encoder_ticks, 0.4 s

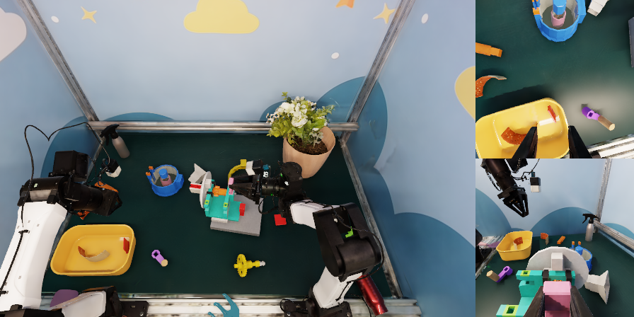R joints 16 98 44 51 -66 -2, 338 -54 214, 15 99 -2, 99 -15 0, 25. L joints 6 68 74 -72 10 18, 259 306 229, 41 -11 -91, -25 -97 1, 32. Camera -117 -63 898, 63 0 -77, 0 -100 0
2229,3161,2549,2634,1294,2023,25,2114,2824,2888,1230,2157,2254,32

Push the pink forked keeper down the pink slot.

2228,3196,2531,2698,1293,2033,21,2114,2824,2888,1230,2157,2254,32
